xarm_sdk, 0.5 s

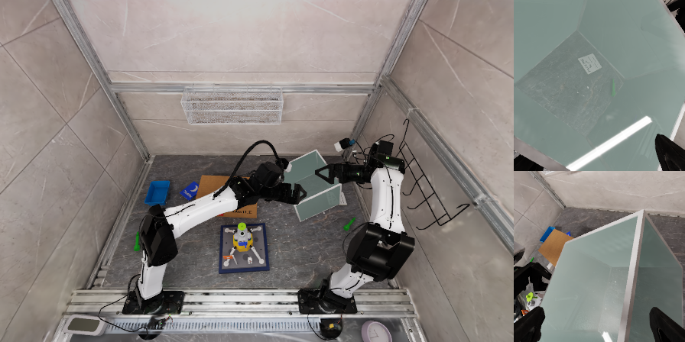R 370 -310 311, 51 68 -53, 50 -73 -46, 95. L 314 -189 255, 33 -76 -56, -53 -64 55, 95. Camera -131 -48 905, 65 -1 -76, 0 -100 1
right.set_servo_cartesian([370.3, -309.6, 310.6, -139.2, -45.6, 2.6])
right.set_gripper_position(850)
left.set_servo_cartesian([314.4, -189.2, 254.6, 135.6, -38.0, -8.4])
left.set_gripper_position(850)

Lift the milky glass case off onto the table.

right.set_servo_cartesian([402.2, -290.4, 287.7, -124.2, -45.6, -2.0])
left.set_servo_cartesian([355.7, -227.6, 259.1, 130.6, -41.5, -7.2])
